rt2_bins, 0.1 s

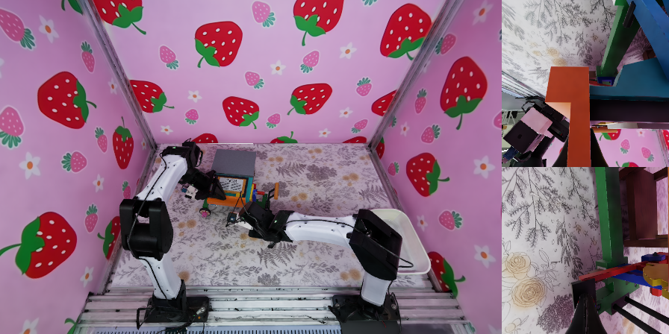R 286 51 81, 60 24 -76, 80 -23 56, 0. L 329 165 175, -9 -64 -76, 99 -15 1, 8. Camera -122 61 885, 64 0 -77, -1 -100 -1

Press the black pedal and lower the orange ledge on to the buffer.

0 128 128 128 128 128 128 255 128 128 128 128 128 128 253
